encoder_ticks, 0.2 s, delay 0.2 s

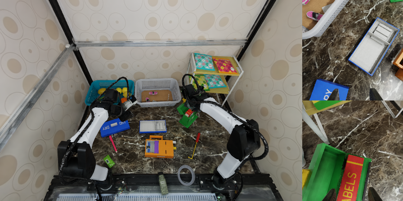R joints 25 100 85 -50 35 46, 412 -224 185, 54 -37 -75, -51 -86 6, 41. L joints -7 83 69 -47 28 40, 341 186 189, 37 -51 -78, -81 -59 1, 37. Camera -122 65 875, 64 0 -77, 0 -100 0
2334,3184,3019,1482,2444,2567,41,1972,2990,2833,1513,2364,2508,37

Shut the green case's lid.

2272,3127,3013,1496,2266,2263,42,1972,2990,2833,1513,2364,2508,37
